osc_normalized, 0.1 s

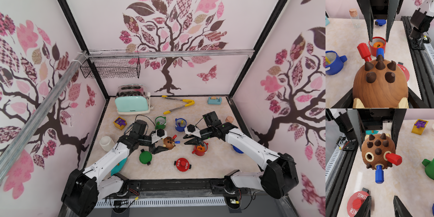R 203 -65 189, -5 85 -52, 100 4 -4, 33. L 191 56 182, 6 -89 -45, -100 -6 0, 64. Camera -139 68 879, 65 0 -76, -2 -100 -1

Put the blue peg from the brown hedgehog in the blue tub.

[-0.002, 0.001, 0.003, 0.000, -0.005, -0.004, 0.29, 0.000, 0.000, 0.000, 0.000, 0.000, 0.000, 0.51]
